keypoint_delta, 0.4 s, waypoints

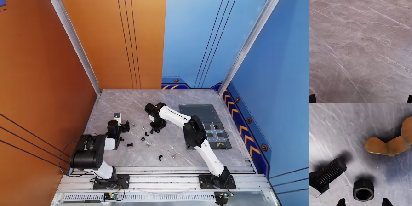R 26 841 454, 2 100 -1, 83 -1 56, 42. L -250 805 500, -2 44 90, 100 5 0, 95. Camera 875, 0 76 65, 100 0 0

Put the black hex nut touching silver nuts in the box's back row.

R501520500502500501494501496 L500500500
